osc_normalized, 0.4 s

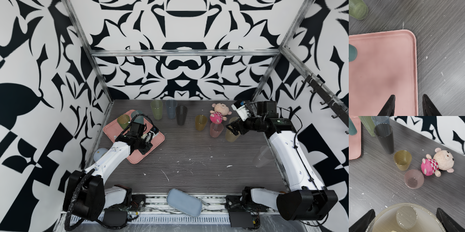R 319 -241 275, 59 38 -71, 57 -82 4, 80. L 282 214 109, 44 -21 -87, -70 -69 -19, 37. Camera -146 61 896, 63 0 -78, 0 -100 0

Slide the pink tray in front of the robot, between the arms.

[0.070, -0.103, 0.046, 0.002, -0.007, -0.001, -0.62, -0.039, -0.048, -0.110, 0.025, -0.008, -0.013, 0.18]
